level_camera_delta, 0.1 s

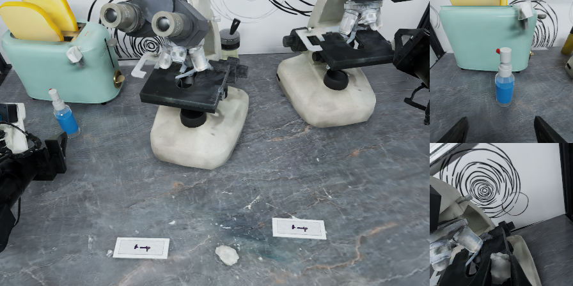R 346 339 555, -8 7 99, 90 43 4, 23. L -341 477 440, 4 23 97, 100 -1 -4, 72. Camera 553, -1 75 66, 100 2 0

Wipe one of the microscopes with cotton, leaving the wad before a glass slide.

R498502506504501500493 L500500500500500500499
